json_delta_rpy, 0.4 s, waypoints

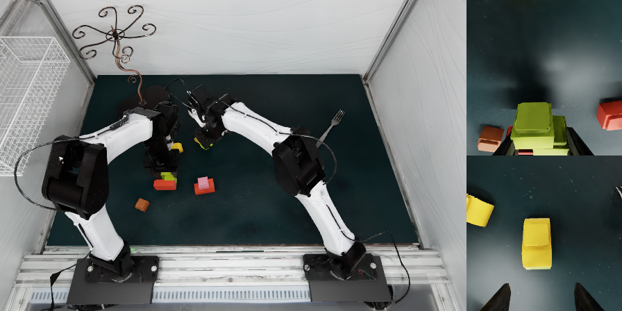R 408 70 76, 27 23 -93, 65 -76 1, 57. L 280 202 60, -14 -2 -99, 0 -100 2, 46. Camera -115 -15 861, 50 1 -87, -1 -100 -1

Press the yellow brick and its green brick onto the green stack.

{"right": {"position": {"x": 0.1, "y": 11.0, "z": -9.8}, "rotation": {"roll": 0.4, "pitch": -0.4, "yaw": 1.1}}, "left": {"position": {"x": 0.1, "y": 0.0, "z": 0.0}, "rotation": {"roll": 0.0, "pitch": -0.1, "yaw": 0.0}, "grip": 0.45}}
